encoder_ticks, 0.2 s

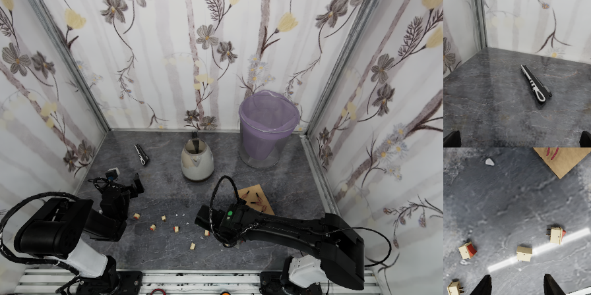R joints 65 82 54 -56 15 90, 145 -91 94, 27 -2 -96, -43 -90 -10, 44. L joints -2 93 11 70 -18 -7, 357 335 112, 95 25 -20, 26 -96 6, 96. Camera -114 -52 864, 65 -2 -76, 0 -100 2
2782,2984,2665,1414,2216,3076,44,2028,3103,2170,2845,1844,1969,96

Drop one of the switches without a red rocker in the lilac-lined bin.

2810,3067,2728,1334,2180,3191,43,2028,3103,2170,2845,1844,1969,96
